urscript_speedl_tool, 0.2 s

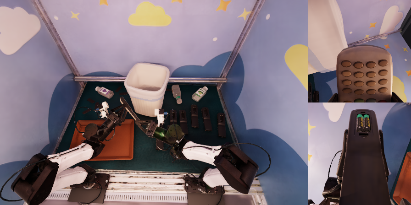R -80 629 350, -90 -11 41, 3 94 34, 70. L -159 602 430, 63 -27 73, -1 -94 -34, 49. Camera 895, -1 79 61, 100 1 0

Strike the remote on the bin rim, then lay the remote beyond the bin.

speedl(in_tool([-0.004, 0.003, 0.015, -0.01, 0.02, 0.00]), a=5) # right
rq_move(70) # right
speedl(in_tool([0.000, 0.000, 0.000, 0.00, 0.00, 0.00]), a=5) # left
rq_move(238) # left
